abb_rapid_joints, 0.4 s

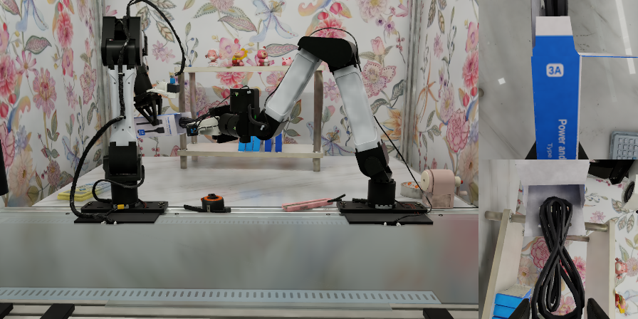R joints 70 109 50 59 39 -96, 267 118 195, 85 52 0, -6 10 99, 45. L joints 8 103 99 -89 19 114, 321 295 188, -1 -32 -95, -96 26 -8, 21. Camera -1071 -17 333, 98 4 -19, 4 -100 -1
T_ROB_R: MoveAbsJ [70.1,108.8,49.8,58.9,38.8,-96.3], vmax, fine, tool0;
T_ROB_R: g_MoveTo 44.8;
T_ROB_L: MoveAbsJ [8.1,102.8,98.7,-89.0,18.9,114.2], vmax, fine, tool0;
T_ROB_L: g_MoveTo 21.0;

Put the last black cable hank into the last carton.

T_ROB_R: MoveAbsJ [70.1,109.2,50.0,57.3,38.7,-96.3], vmax, fine, tool0;
T_ROB_R: g_MoveTo 33.8;
T_ROB_L: MoveAbsJ [2.4,102.4,98.3,-88.6,18.9,111.1], vmax, fine, tool0;
T_ROB_L: g_MoveTo 19.0;
